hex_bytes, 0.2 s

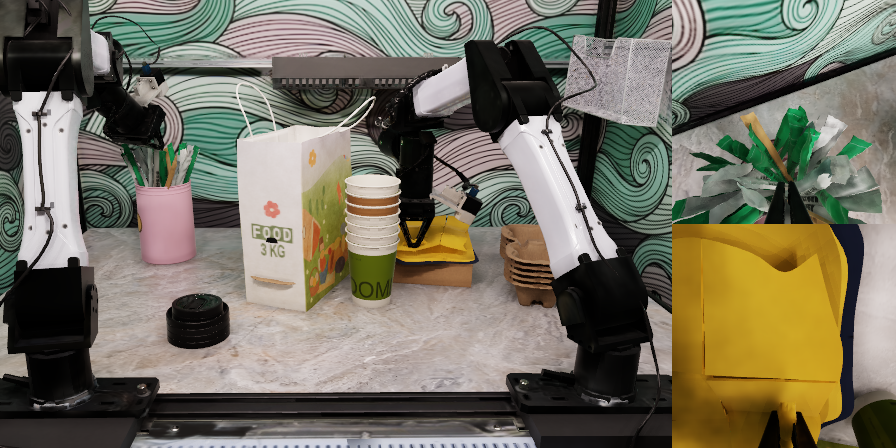R 139 333 1008, 1 100 2, -11 2 -99, 9. L -337 174 1118, 28 62 73, 93 0 -36, 5. Camera 403, 0 28 96, 100 0 0

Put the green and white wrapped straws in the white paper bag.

7F57D86C68987B47FEFFF95F7EB701806841808F73
